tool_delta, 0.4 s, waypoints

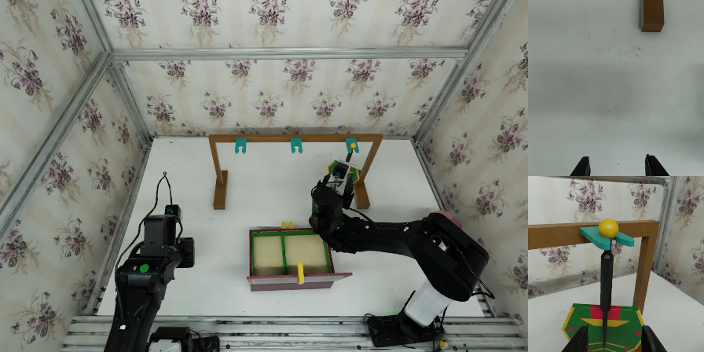R 234 672 522, 49 2 87, 87 -4 -49, 38. L -224 721 321, -4 81 59, 100 2 4, 38. Camera 891, 0 79 61, 100 0 0

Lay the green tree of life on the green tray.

R504494497500501502499 L511503495497507502499
